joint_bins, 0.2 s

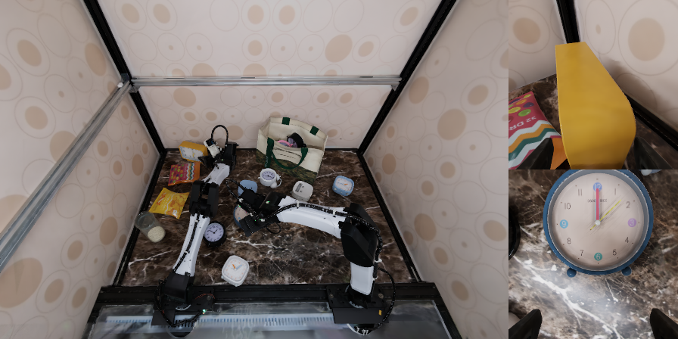R joints 59 112 87 -50 9 28, 248 47 94, 27 15 -95, 49 -87 0, 93. L joints -13 167 143 -10 -67 -27, 658 314 60, 51 83 -23, 83 -54 -10, 67. Camera -123 68 882, 64 -2 -77, -1 -100 1

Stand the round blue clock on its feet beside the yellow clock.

126 131 122 138 127 124 255 128 128 128 128 128 128 183
